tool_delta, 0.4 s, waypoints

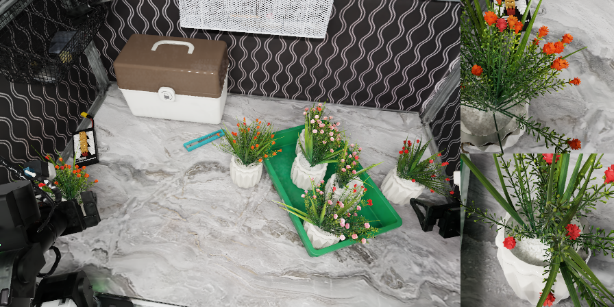R 481 612 341, -16 47 87, 99 2 17, 99. L -343 561 304, -13 62 77, 97 -6 21, 100. Camera 720, 0 79 62, 100 0 0

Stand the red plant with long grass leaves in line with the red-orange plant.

R501508564499496499501 L488568495473490516501
